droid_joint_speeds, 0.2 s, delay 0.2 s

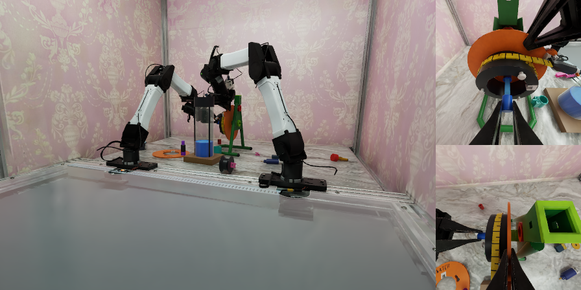R joints 55 116 113 -62 40 53, 357 20 219, 70 -10 -70, -12 -99 2, 5. L joints -6 126 101 -64 71 88, 402 95 153, -10 -94 -33, -99 10 1, 16. Camera -796 -343 273, 92 33 -19, 34 -94 0

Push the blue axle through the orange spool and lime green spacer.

[0.00, 0.00, -0.01, 0.01, 0.00, 0.01, 1.00, 0.01, 0.28, 0.37, -0.47, 0.09, 0.38, 1.00]
